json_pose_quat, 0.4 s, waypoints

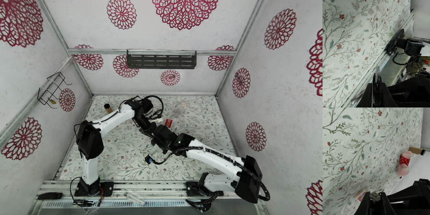R 196 -25 185, 40 50 -77, 43 65 63, 15. L 230 -31 184, -41 -57 -71, -40 -59 70, 12. Camera -135 -57 878, 65 -1 -76, 0 -100 1
{"right": {"position": [0.196, -0.025, 0.185], "rotation": [0.124, 0.280, 0.899, 0.314], "gripper": 0.015}, "left": {"position": [0.230, -0.031, 0.184], "rotation": [0.361, 0.883, -0.276, -0.121], "gripper": 0.012}}

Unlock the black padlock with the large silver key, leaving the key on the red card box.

{"right": {"position": [0.197, -0.026, 0.185], "rotation": [0.168, 0.260, 0.833, 0.459], "gripper": 0.000}, "left": {"position": [0.230, -0.030, 0.183], "rotation": [0.497, 0.813, -0.256, -0.161], "gripper": 0.000}}
